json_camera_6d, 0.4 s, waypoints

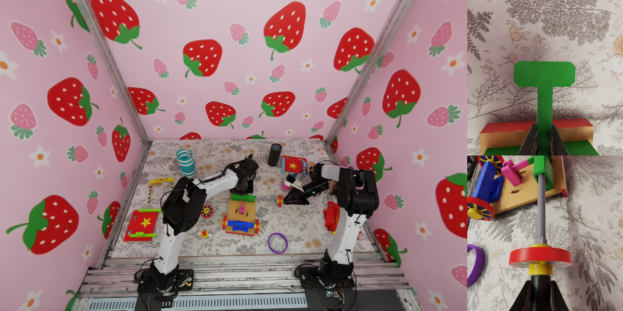R 253 216 903, -81 50 30, 10 -39 92, 19. L 49 171 936, 15 39 91, 99 -1 -15, 12. Camera 863, 1 -67 -74
{"right": {"position": [0.253, 0.216, 0.903], "rotation": [-0.575, -0.773, -0.269, 0.098, -0.391, 0.915], "gripper": 0.019}, "left": {"position": [0.049, 0.171, 0.936], "rotation": [0.050, -0.923, 0.383, 0.988, -0.011, -0.154], "gripper": 0.012}}

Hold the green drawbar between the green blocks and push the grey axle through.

{"right": {"position": [0.243, 0.211, 0.913], "rotation": [-0.570, -0.763, -0.306, 0.041, -0.398, 0.916], "gripper": 0.000}, "left": {"position": [0.058, 0.170, 0.933], "rotation": [0.051, -0.923, 0.381, 0.984, -0.020, -0.180], "gripper": 0.000}}
